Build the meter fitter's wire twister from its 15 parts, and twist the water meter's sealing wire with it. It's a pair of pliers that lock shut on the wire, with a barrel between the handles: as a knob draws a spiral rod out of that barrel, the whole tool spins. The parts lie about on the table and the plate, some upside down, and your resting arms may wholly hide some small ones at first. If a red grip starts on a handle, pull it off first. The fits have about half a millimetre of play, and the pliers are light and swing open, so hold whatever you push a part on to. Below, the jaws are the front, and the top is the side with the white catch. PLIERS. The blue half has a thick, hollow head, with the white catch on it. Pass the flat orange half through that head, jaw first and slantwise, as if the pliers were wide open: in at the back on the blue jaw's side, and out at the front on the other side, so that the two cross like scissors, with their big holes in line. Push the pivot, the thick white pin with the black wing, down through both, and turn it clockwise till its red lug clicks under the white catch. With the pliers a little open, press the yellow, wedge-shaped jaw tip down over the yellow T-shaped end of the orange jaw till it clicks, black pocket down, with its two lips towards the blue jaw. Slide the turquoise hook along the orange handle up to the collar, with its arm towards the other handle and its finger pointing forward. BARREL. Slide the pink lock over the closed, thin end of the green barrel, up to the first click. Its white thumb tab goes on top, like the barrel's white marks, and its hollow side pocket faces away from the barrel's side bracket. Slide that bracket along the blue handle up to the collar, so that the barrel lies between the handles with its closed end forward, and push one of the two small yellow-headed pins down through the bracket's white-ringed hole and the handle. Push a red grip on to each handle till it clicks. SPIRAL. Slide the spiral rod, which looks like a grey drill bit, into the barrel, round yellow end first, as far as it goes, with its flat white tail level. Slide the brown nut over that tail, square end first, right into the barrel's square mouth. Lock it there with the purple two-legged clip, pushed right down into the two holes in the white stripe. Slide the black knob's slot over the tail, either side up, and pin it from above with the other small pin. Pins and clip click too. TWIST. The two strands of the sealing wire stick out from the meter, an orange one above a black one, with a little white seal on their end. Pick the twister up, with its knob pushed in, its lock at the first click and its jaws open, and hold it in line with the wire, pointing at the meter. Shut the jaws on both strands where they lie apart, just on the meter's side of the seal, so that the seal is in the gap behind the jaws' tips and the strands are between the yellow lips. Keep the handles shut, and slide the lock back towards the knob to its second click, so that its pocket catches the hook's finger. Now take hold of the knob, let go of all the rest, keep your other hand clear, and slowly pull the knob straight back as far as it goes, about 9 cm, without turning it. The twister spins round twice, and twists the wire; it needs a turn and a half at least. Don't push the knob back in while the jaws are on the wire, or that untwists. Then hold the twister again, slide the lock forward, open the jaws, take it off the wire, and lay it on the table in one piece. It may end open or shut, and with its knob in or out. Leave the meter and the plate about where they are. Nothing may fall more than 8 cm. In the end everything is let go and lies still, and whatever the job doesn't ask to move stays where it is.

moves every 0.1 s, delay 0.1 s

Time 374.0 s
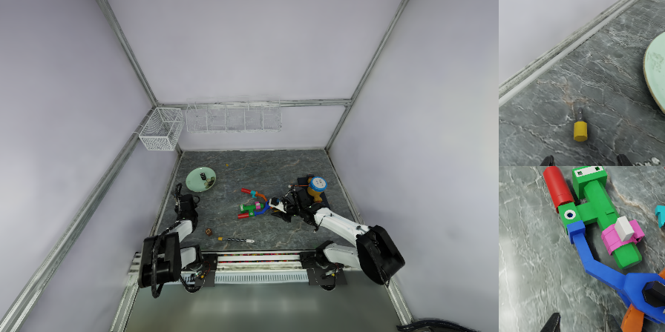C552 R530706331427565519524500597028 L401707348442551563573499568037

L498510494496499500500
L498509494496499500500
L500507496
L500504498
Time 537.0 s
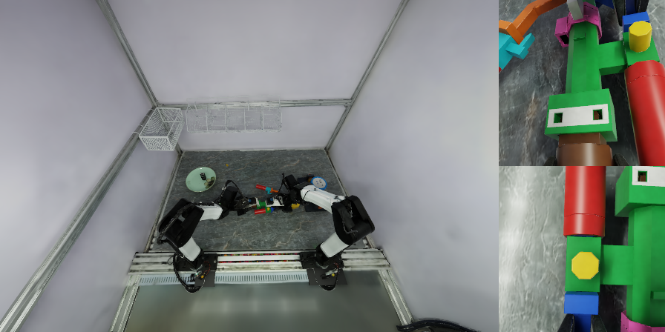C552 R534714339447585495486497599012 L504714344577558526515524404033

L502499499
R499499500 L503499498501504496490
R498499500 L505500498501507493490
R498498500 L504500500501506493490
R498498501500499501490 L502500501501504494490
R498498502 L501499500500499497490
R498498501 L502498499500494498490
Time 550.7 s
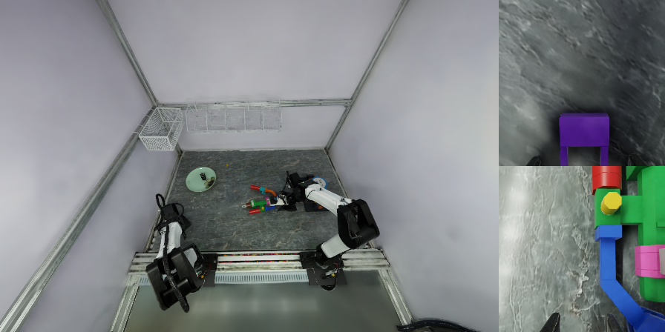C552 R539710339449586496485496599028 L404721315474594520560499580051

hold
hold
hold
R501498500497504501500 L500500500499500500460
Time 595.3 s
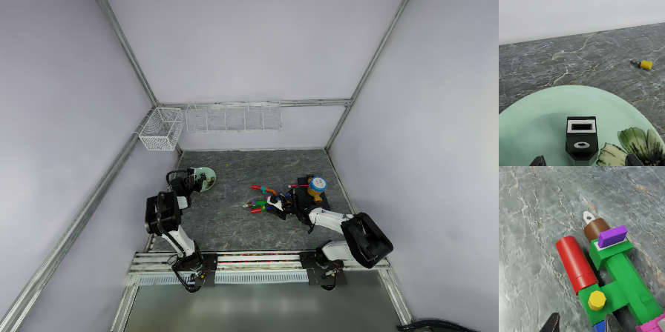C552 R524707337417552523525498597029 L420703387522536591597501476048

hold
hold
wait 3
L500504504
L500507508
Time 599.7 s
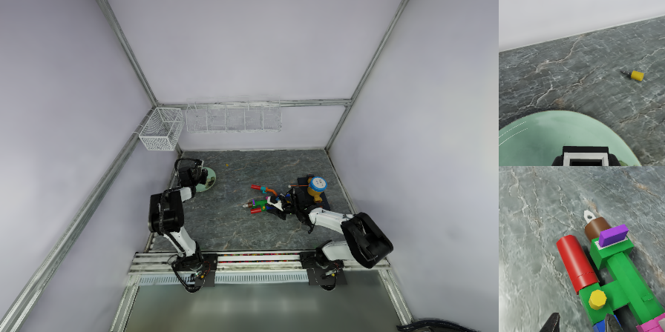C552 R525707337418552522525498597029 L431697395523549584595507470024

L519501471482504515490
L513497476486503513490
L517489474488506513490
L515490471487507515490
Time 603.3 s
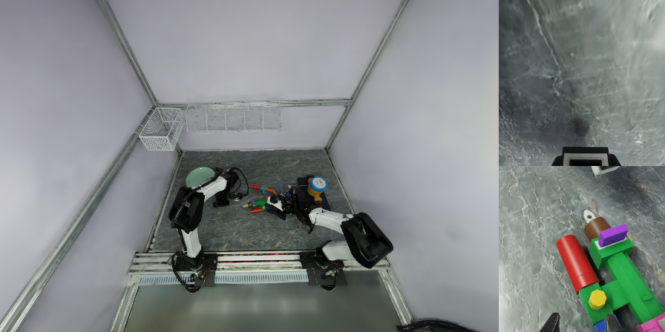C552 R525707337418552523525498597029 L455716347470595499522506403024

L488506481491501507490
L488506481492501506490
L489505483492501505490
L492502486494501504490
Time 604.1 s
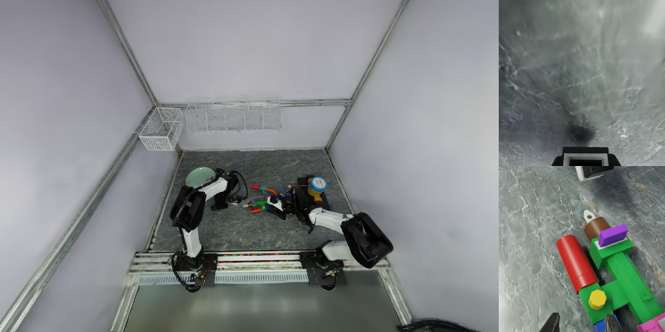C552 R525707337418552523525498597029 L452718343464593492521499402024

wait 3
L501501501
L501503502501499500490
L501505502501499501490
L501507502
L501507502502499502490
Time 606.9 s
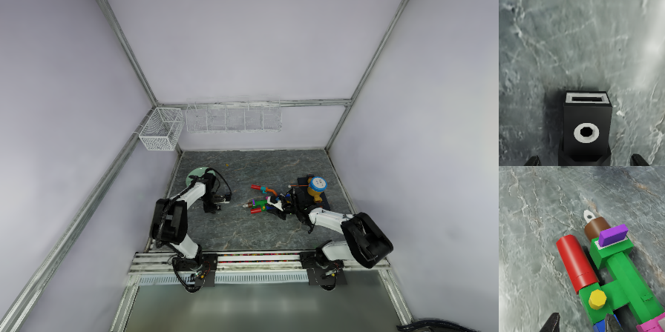C552 R525707337418552523525498597029 L445716341509600498522496403054

L504484502510507468500
L504484502511507468500
L504483502512507468500
L508484502510507476500
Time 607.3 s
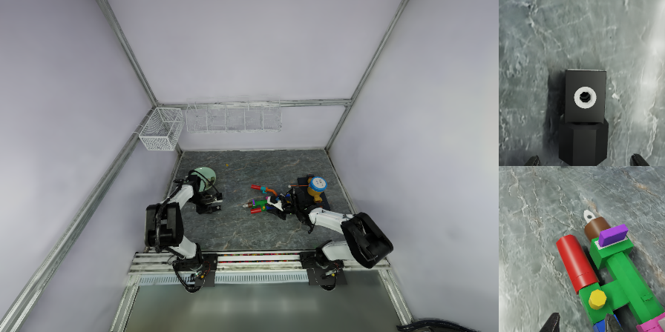C552 R525707337418552523525498597029 L441715340535594503521496402054

L508484502510506478500
L508486500508505479500
L505487499507504478500
L504490499505503482500
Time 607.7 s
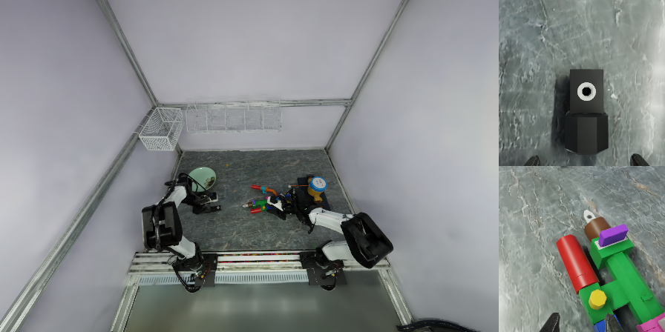C552 R525708337418552523525498597029 L440713340549587508519498402054

L505490500505502485500
L504490502505501487500
L501490502505500488500
L502491502504500489500
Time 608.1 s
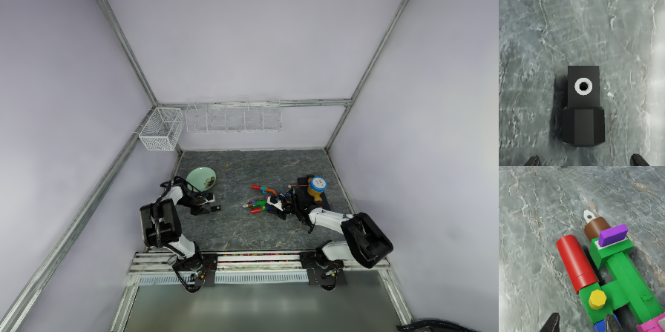C552 R525708337418552523525498597029 L439713340556583509519498402054

L504490503504500491500
L506489503504501492500
L506489504504500493500
L505490504504500493500
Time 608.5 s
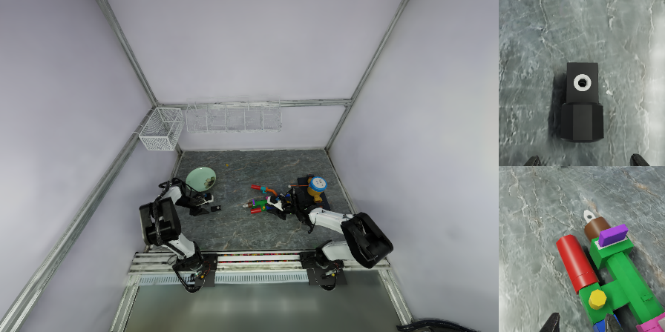C552 R525708337418552523525498597029 L439713339558581509519497402054

L505490504504500494500
L504491504503500495500
L503492503503500496500
L502494503502500497500
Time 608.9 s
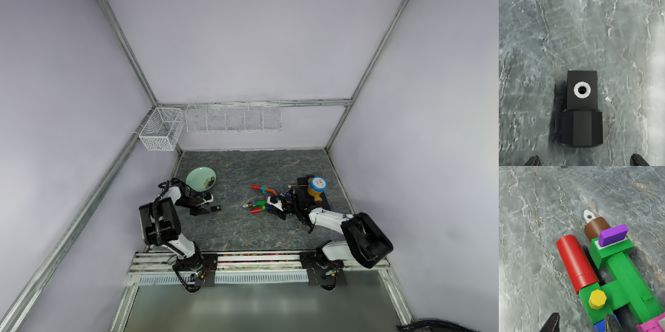C552 R525708337418552523525498597029 L440711340561578510518498402054

L501497502
L500498501
hold
hold
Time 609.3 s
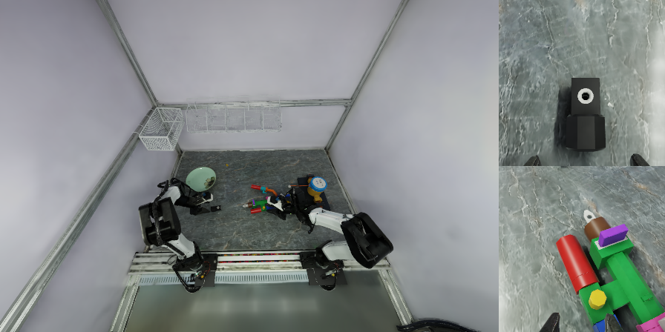C552 R525708337418552523525498597029 L440710340563577511518499402054

hold
L500506503501500501500
L502511505502499501500
L505517505
L508522503
L509524500
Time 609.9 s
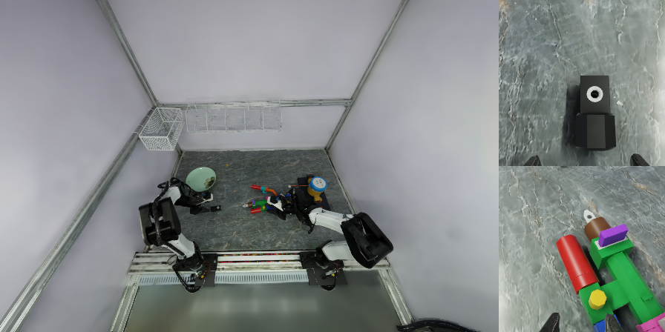C552 R525708337418552523525498597029 L440712342562577514519502402054

L509520500
L509516500
L509514499
L510515497
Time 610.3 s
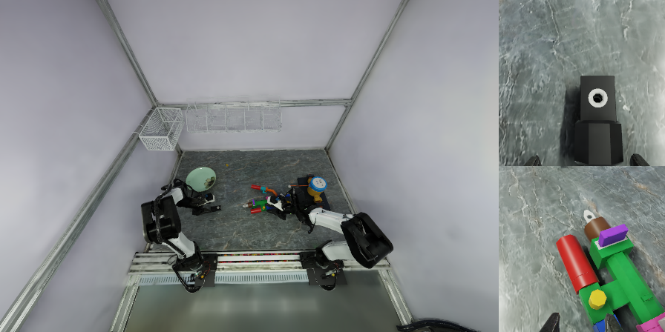C552 R525708337418552523525498597029 L442716342562577514519503402054

L510515496
L510514496497501499500
L510514495497501499500
L509511495497501499500
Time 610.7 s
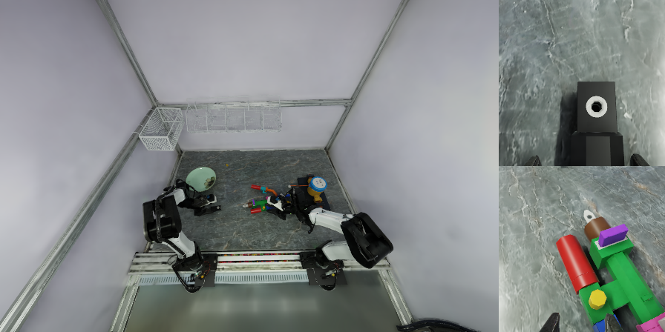C552 R525708337418552523525498597029 L443719342562577513519502402054

L507509495
L506507496
L505507495
L505507495
L505507495
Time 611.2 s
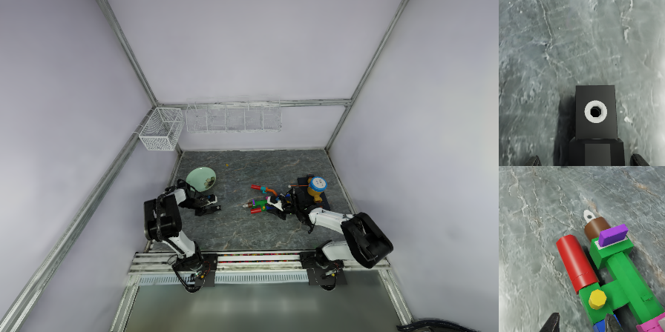C552 R525708337418552523525498597029 L444719342562577513518502402054

L505506496
L503504498
L501502499
hold
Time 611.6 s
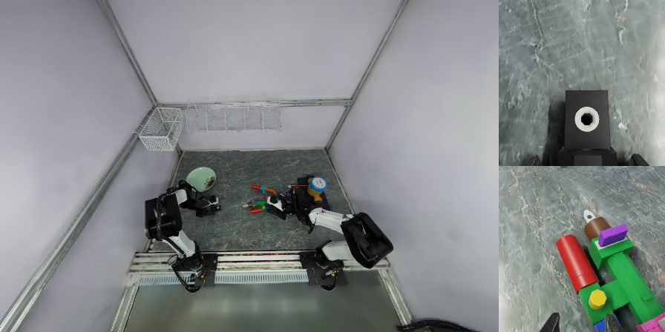C552 R525708337418552523525498597029 L445721341562577512518500402054

hold
hold
L500500500500500500460
L500500500500500500460
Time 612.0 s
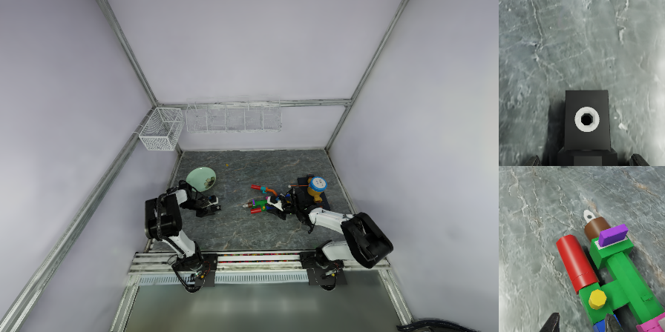C552 R525708337418552523525498597029 L445721341562577512518500402035

L500500500500500500465
L500500500500500500470
L500500500500500500470
L500500500500500500470
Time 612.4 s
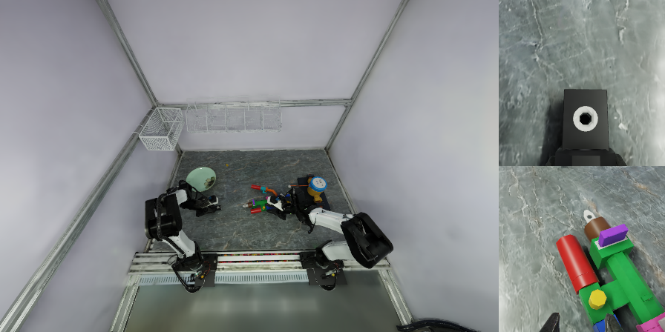C552 R525708337418552523525498597029 L445721341562577512518500402030

L503497501500499500490
L507493502499498500490
L518491504499497500490
L528489506501497500490
L536490507502496500490
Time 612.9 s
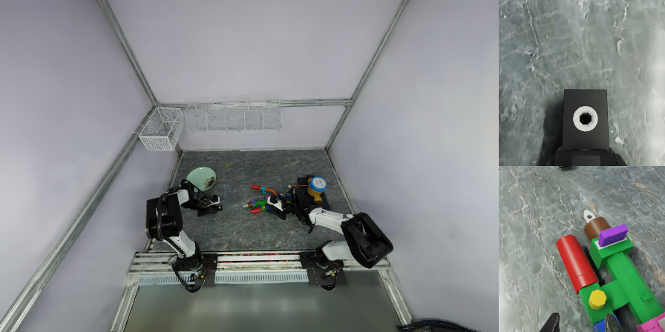C552 R525708337418552523525498597029 L450720341563577509519496402030

L539492509503495500490
L527493510503495500490
L524495512504495500490
L522495513504495501490
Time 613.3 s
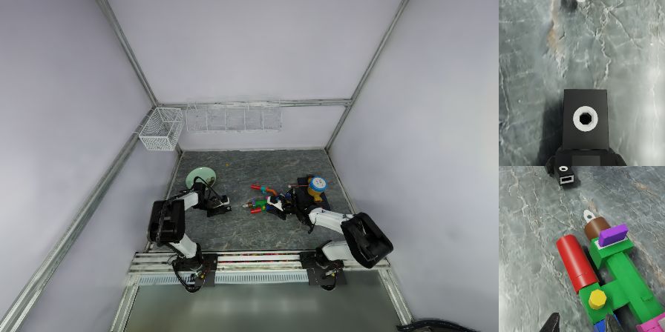C552 R525708337418552523525498597029 L462720340563577508519494402030

L523495511505496501490
L516494511505497501490
L510495513506496502490
L508496514506497503490
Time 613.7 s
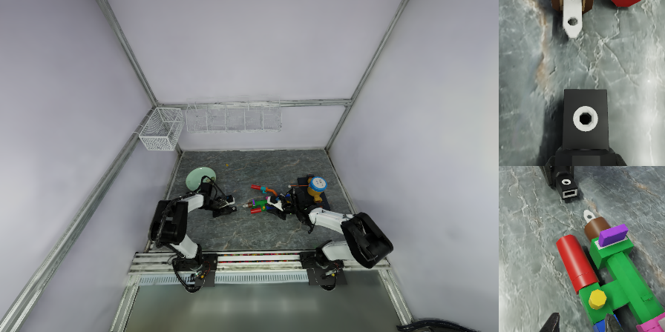C552 R525708337418552523525498597029 L469721339565576508520493402030

L509497512506498503490
L507498511506498503490
L505499511506498503490
L503499511506498503490
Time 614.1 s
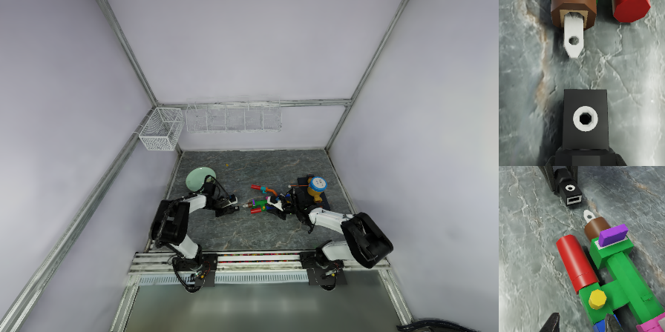C552 R525708337418552523525498597029 L473721340565576508520493402030

L504499510505499503490
L504499508505500503490
L504500508505500503490
L501500509505500503490
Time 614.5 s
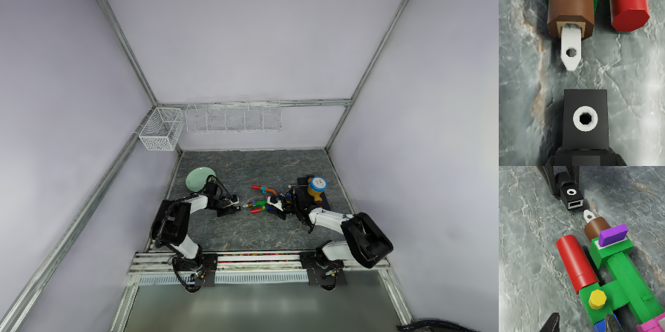C552 R525708337418552523525498597029 L475721340565576508519494402030

L499500510505499503490
L497500510504499503490
L497500510504499503490
L497500510505499503490
L497500510505499503490
L497500509504499503490
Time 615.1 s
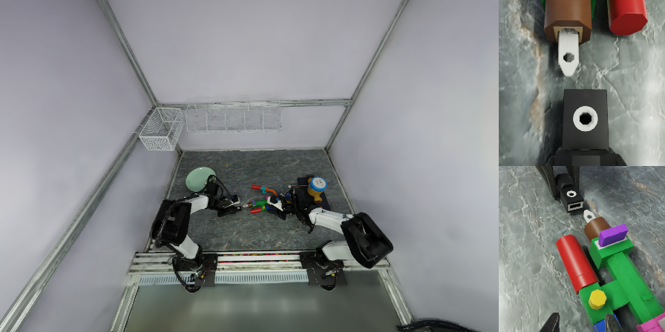C552 R525708337418552523525498597029 L475721340565576508519494402030

L498500508504499503490
L498500506503499503490
L498500506502499502490
L498499505
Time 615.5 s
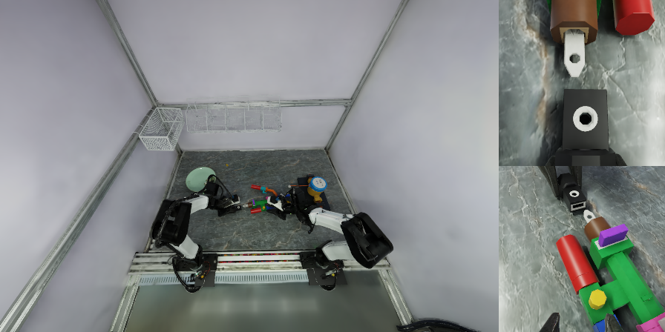C552 R525708337418552523525498597029 L475721341564576510519497402030

L498500504
L499499502
L499499500
hold
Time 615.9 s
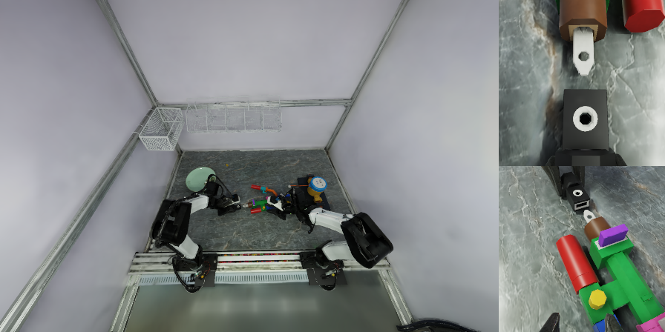C552 R525708337418552523525498597029 L475721342562577511520498402030

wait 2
L502499499
L504499500
L506499501500499499490
L508499501
L511499501
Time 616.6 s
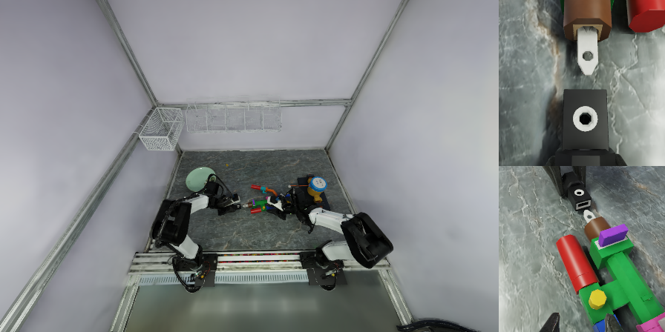C552 R525708337418552523525498597029 L475721343562578512521498402031

L512500500
L513500500
L513500500
L512500500
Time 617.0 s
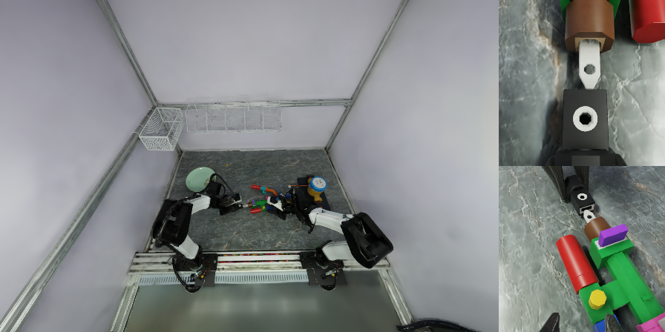C552 R525708337418552523525498597029 L478721343561578513522499402031

L510500499
L508500498
L506500498
L505500498
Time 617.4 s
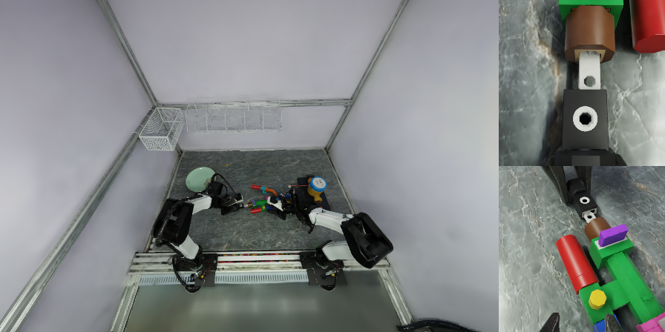C552 R525708337418552523525498597029 L479721343561578513522499403031

L505500498
L505500498
L505500498
L504500498
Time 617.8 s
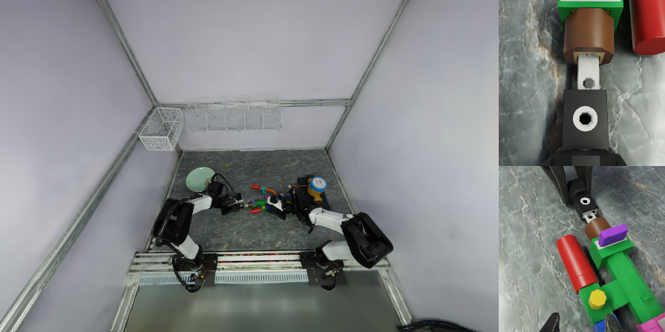C552 R525708337418552523525498597029 L479721344562578513522499402031

L503500498
L502500497
L501500497
L501500497
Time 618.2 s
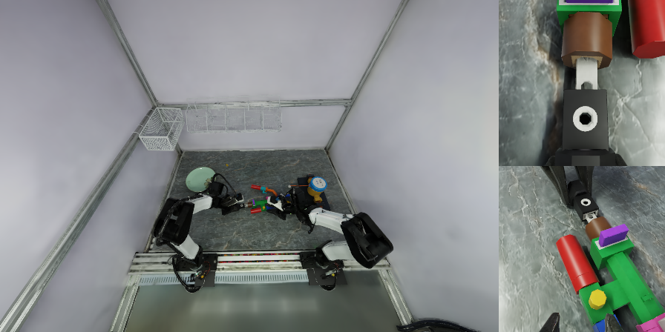C552 R525708337418552523525498597029 L480721344562577513521499402031

L501500498
L501500498
L500500498
L500500498
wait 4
L501500499
L502500500
L504500501
L506500502
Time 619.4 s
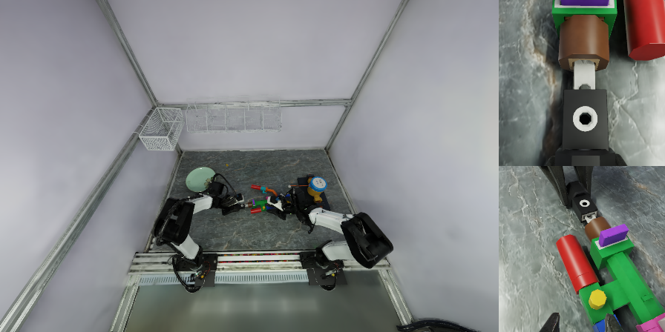C552 R525708337418552523525498597029 L481721343563577512521498402031

L508500503
L508500504500499501490
L508500505
L507500506
